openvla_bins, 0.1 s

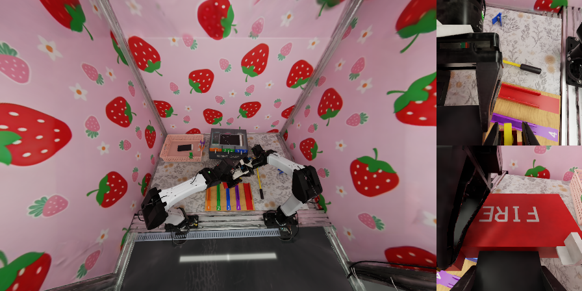R 127 168 789, -90 43 9, -29 -74 61, 60. L 126 199 727, 73 27 63, 26 74 -62, 23. Camera 893, 0 -63 -77

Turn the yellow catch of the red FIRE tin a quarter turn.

128 128 128 130 129 127 52 128 127 129 128 127 128 0
